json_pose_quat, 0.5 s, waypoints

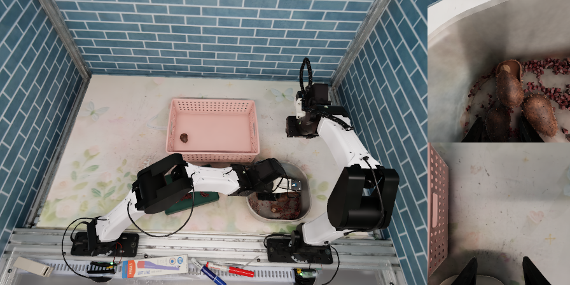R 373 -303 146, 44 2 -90, 4 -100 0, 48. L 210 -260 25, 23 -67 -70, -94 3 -33, 39. Camera -143 -18 877, 53 -1 -85, 3 -100 2
{"right": {"position": [0.373, -0.303, 0.146], "rotation": [0.007, -0.973, -0.020, -0.228], "gripper": 0.048}, "left": {"position": [0.210, -0.260, 0.025], "rotation": [0.142, 0.597, -0.703, 0.358], "gripper": 0.039}}

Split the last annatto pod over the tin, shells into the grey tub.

{"right": {"position": [0.374, -0.304, 0.147], "rotation": [0.007, -0.973, -0.020, -0.231]}, "left": {"position": [0.234, -0.222, 0.124], "rotation": [0.146, 0.601, -0.688, 0.378], "gripper": 0.040}}
